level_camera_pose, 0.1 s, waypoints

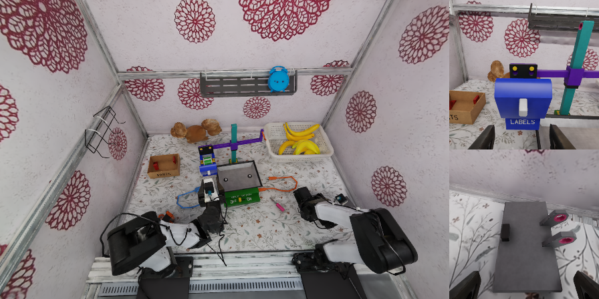R 470 828 332, 82 50 27, 31 1 -95, 90. L -71 670 389, -17 -4 98, 99 -5 17, 54. Camera 881, -1 77 64, 100 2 0
R618707333582550527531501405090 L482667347483496598599495517054

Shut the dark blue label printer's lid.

R617707333582550527531501405092 L482668347483496598599497517054
